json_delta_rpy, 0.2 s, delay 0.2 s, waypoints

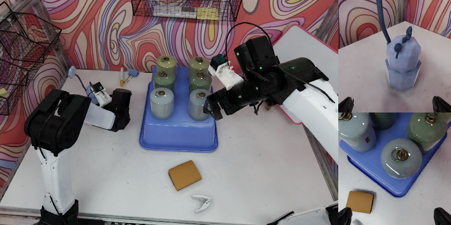R 306 -124 276, 46 35 -82, 61 -79 1, 93. L 463 324 65, 63 70 -33, 74 -67 -2, 88. Camera -123 -3 736, 64 4 -77, 6 -100 0

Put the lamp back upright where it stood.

{"right": {"position": {"x": -0.5, "y": -0.2, "z": -0.3}, "rotation": {"roll": -0.2, "pitch": 0.3, "yaw": -0.4}, "grip": 1.00}, "left": {"position": {"x": -7.6, "y": -6.5, "z": 14.0}, "rotation": {"roll": -1.0, "pitch": 0.6, "yaw": -3.9}}}
